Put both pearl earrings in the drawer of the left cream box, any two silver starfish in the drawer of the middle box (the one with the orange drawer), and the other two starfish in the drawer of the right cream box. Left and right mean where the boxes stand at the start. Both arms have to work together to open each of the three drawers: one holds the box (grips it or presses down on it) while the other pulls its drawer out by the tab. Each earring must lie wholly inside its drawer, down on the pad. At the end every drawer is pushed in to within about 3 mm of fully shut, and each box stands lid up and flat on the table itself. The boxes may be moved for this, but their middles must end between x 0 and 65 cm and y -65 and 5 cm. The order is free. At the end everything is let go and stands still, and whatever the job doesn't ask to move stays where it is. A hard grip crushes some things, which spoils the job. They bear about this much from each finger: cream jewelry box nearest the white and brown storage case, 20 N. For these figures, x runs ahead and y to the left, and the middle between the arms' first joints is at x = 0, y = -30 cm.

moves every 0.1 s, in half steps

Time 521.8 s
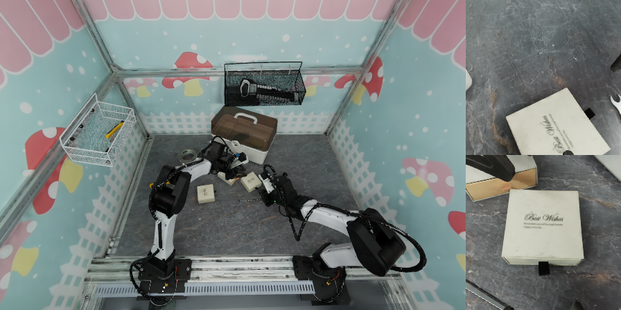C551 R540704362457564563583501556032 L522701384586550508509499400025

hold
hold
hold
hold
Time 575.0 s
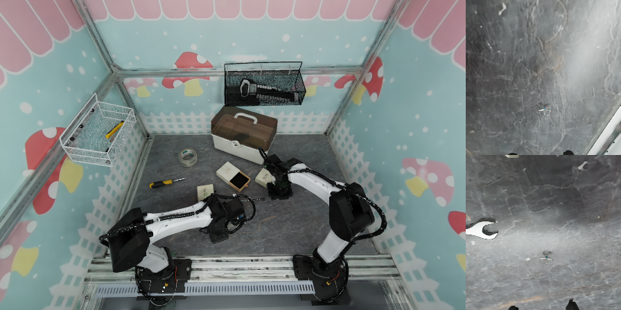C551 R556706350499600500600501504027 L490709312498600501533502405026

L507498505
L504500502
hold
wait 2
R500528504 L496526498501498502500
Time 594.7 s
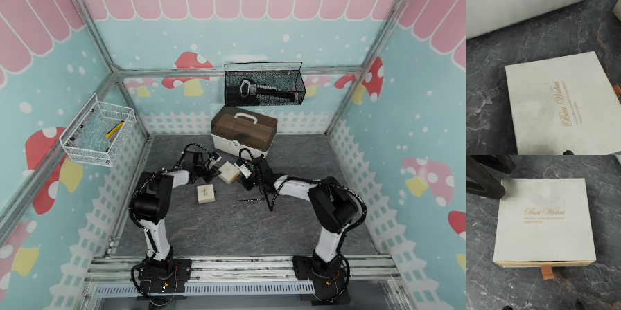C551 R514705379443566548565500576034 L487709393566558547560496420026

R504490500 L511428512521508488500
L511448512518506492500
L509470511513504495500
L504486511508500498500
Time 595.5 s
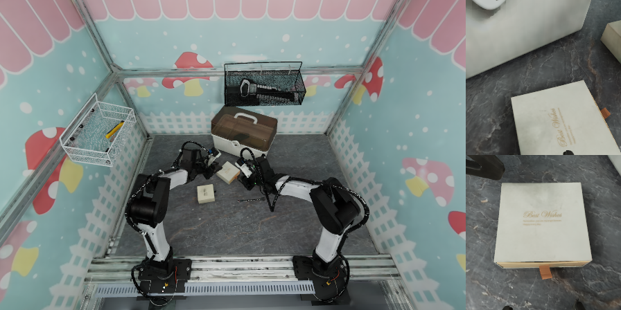C551 R515704379442565549565501576034 L489701394571551550558500418026

hold
R512490489500500500519 L484490493500500500516
R523480480500500500519 L469478481500500500516
R540460466500500500531 L447462463498500501533
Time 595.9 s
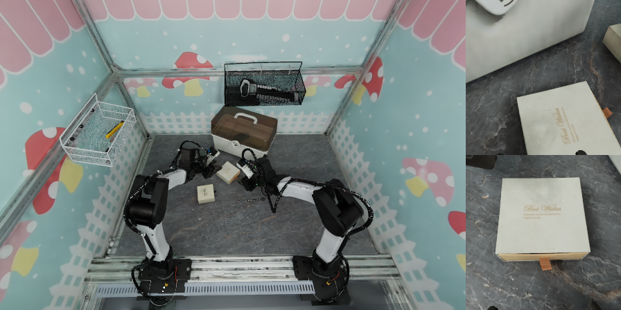C551 R516703378442565549565501576052 L487699394570550551558501419041

R552446457500498500522 L433454446496500500525
R560444448499498498529 L430456434494504501538
R562452442498496497519 L431464427489506501526
R542480456494496494509 L457492440487506501513
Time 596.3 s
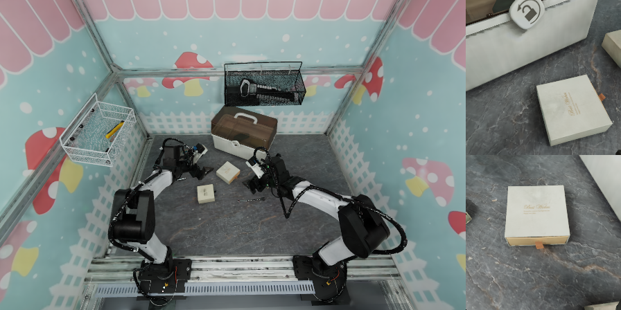C551 R526690371440561553566500575090 L474685389569547556561505421090

R522504469492496493500 L483516454484508500500
R506522483491496492500 L504534466484508500500
R504526486491496492500 L508536473484506500500
R503522489493496492500 L508532477486504499500
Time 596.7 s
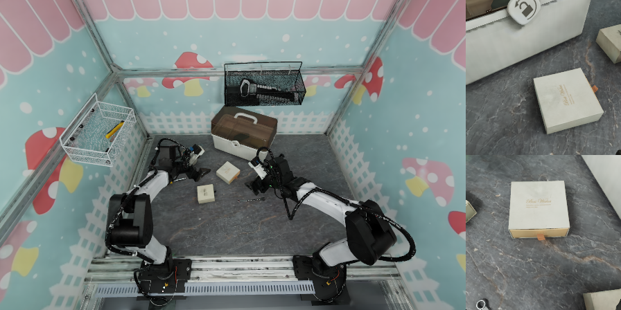C551 R528689369441562551566501575090 L472685386569548554559504420090

R502520492494496494500 L507528480487504498500
R502516495497498495500 L503524485490504499500
R501514497 L502516492493502499500
R499512498 L502510496
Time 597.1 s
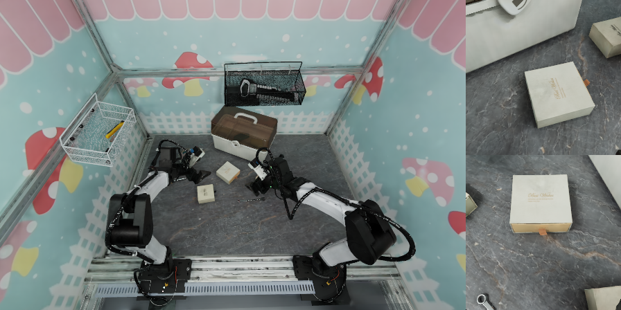C551 R528690369441564550565501576090 L472687384570550551558501419090

R500508500 L502508499
R500506500 L501508502
L499506503
hold
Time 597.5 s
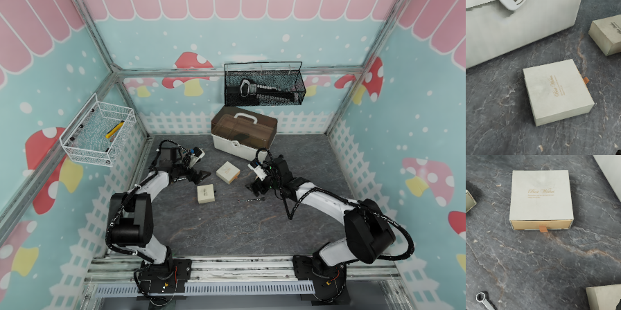C551 R528691368442564549565501576090 L472689384570551550558500419090

hold
hold
hold
hold
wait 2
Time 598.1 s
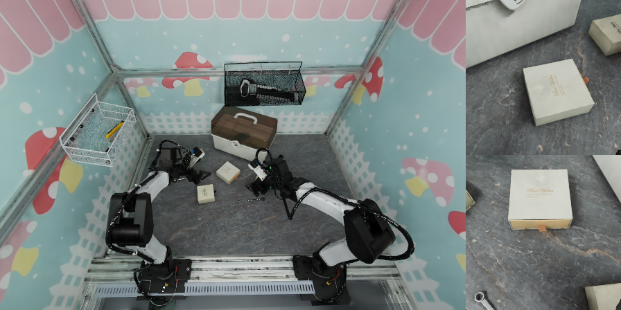C551 R528692369442565550565501576090 L472689384570551550558499419090

hold
hold
hold
hold
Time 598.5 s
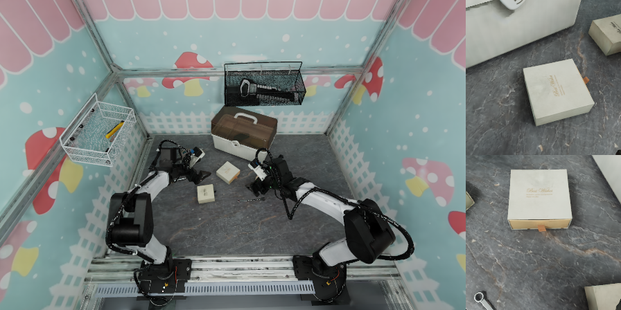C551 R528692369442565550565501576090 L472689384570551550558499419090

hold
hold
hold
hold
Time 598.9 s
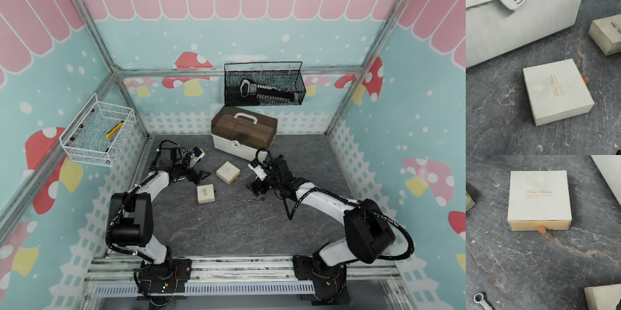C551 R528691369442564550565500576090 L472689384570551550558499419090

hold
hold
hold
hold
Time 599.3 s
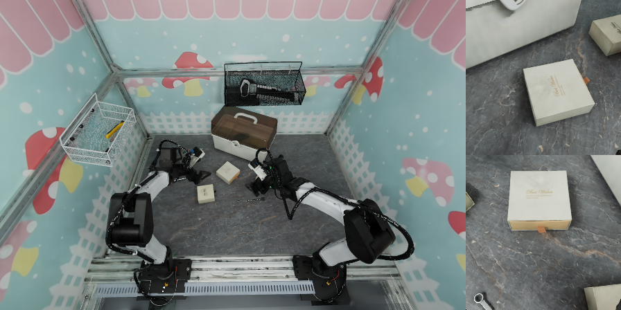C551 R528691369442564550565500576090 L472689384570551550558500419090

done
